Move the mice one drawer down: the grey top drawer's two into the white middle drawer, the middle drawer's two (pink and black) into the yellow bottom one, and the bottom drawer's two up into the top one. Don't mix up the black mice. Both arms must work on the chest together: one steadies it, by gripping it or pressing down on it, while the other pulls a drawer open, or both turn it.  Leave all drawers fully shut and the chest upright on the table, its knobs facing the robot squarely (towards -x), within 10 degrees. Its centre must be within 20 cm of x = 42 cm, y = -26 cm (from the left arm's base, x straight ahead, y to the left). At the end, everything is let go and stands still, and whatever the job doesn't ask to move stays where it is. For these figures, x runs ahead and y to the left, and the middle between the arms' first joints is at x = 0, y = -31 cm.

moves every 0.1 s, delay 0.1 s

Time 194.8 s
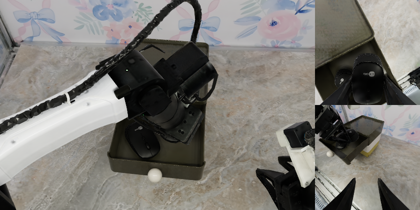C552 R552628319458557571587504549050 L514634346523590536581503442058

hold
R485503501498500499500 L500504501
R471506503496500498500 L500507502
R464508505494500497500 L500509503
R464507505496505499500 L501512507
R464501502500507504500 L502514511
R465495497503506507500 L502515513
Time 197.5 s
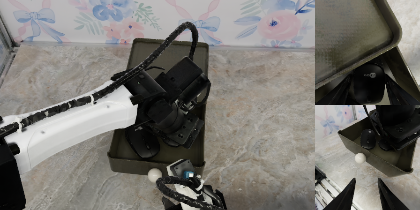C552 R510646314458557571587503549050 L515651354523591535581502441069

L483446485502501498510
L480441483502501497506
L483455486
L473468489502503498500
L463479492502506498500
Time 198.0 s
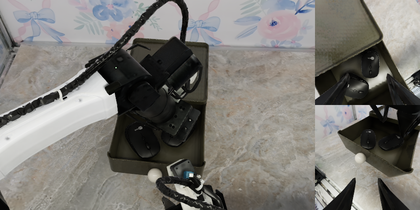C552 R510646314458557571587503549050 L510635351526589537580501440079

L454481493504508497500
L467481494504507497500
L472484496505509496500
L472490498505510495500
L462495499504510495500
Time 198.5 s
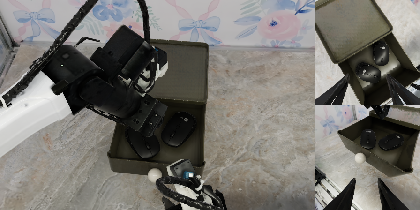C552 R510646314458557571587503549050 L495631350531587538577501436079

L473491499505508495500
L477488499507510494500
L476491499507512494500
L466494499506512494500
L475492499506510495500
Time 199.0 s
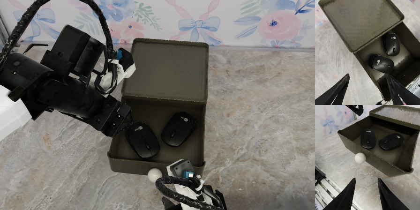C552 R510646314458557571587503549050 L479631352537585538573499432079

L479491497507512494500
L477493496507513494500
L470495497507512494500
L478493496507510495500
L486493493507512495500
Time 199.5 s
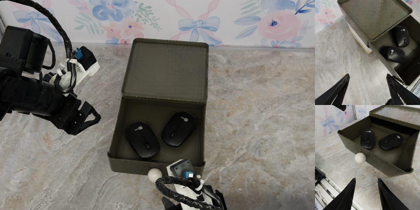C552 R510646314458557571587503549050 L463631354543581541570499428079

L490494492506512495500
L488495493505510495500
L491496493504509495500
L495496491503508496500
L498496491502507496500
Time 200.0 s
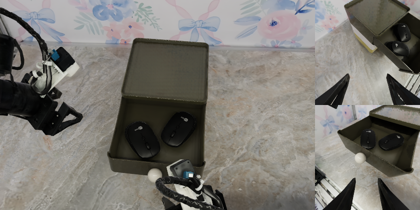C552 R510646314458557571587503549050 L455631355549576542564502423079

L499496491501506496500
L499497492501506496500
L498497492501505496500
L498498493500505496500
L501498493500504496500
